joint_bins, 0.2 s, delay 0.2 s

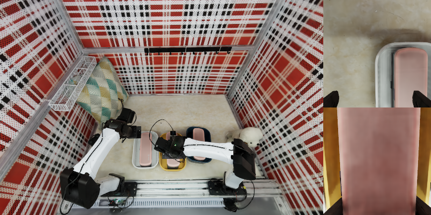R joints 69 99 75 -59 18 66, 172 -7 106, 32 -2 -95, 0 -100 2, 74. L joints -16 71 62 -60 -5 -16, 267 242 170, 35 -1 -94, 1 -100 1, 87. Camera -118 54 888, 64 0 -77, -1 -100 -1

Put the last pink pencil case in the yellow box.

128 128 127 129 128 128 172 128 128 128 128 128 128 255
